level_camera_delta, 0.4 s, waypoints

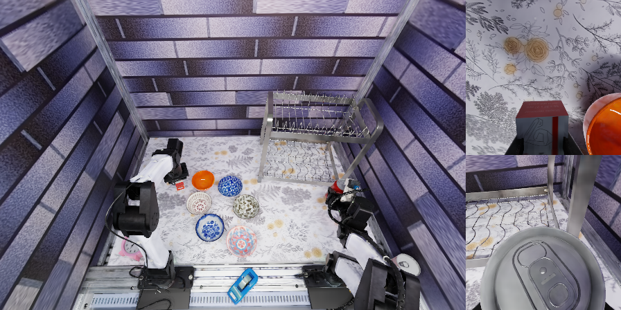R 445 761 427, 17 34 93, 98 6 -20, 65. L -260 787 512, -12 96 26, 93 2 36, 32. Camera 884, 0 77 64, 100 1 0

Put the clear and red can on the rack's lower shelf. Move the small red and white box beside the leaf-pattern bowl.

R501472507510504498459 L567479481502515498497
